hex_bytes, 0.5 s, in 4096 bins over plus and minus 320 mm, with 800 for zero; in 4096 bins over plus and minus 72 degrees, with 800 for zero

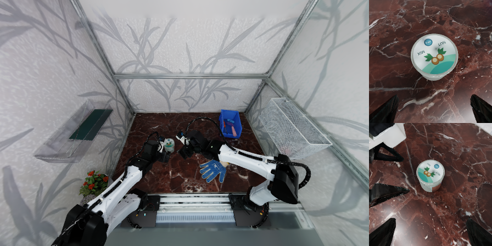R -8 618 320, -58 70 42, 59 0 81, 93. L -142 685 323, 24 73 64, 94 -1 -34, 92. Camera 789, 0 77 64, 100 0 0

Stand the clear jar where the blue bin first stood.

80080080080080080001582D8099A27FB7FD80C000
